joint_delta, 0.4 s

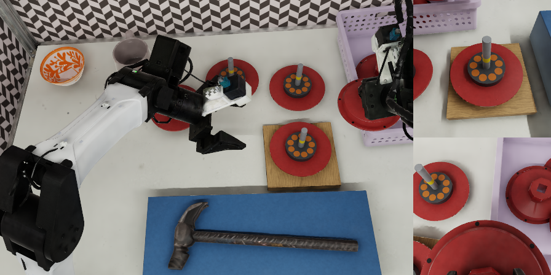R joints 8 94 74 -28 -3 -3, 449 -228 179, 66 15 -74, 22 -97 0, 37. L joints -21 116 92 -39 49 55, 393 22 148, 1 -81 -58, -100 -2 1, 91. Camera -3 -6 847, 46 11 -88, 6 -99 -10

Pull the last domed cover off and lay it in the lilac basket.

R439534527533492498463 L500500500500500500501
